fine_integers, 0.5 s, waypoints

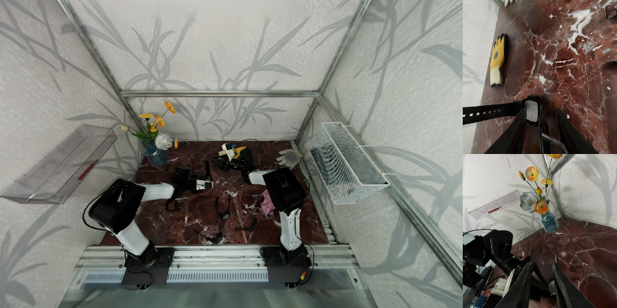R 419 30 181, 26 96 -5, 86 -25 -44, 31. L 360 93 39, 45 -62 -64, -82 0 -57, 41. Camera -53 -58 800, 64 0 -77, 0 -100 0
41928,3020,18055,-15692,-7140,-10499,3121,36015,9254,3949,17589,-21910,13090,4127

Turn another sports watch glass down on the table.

31889,-6144,15765,-22403,-6776,-8798,3162,31552,14260,8601,21342,-19729,10544,4771
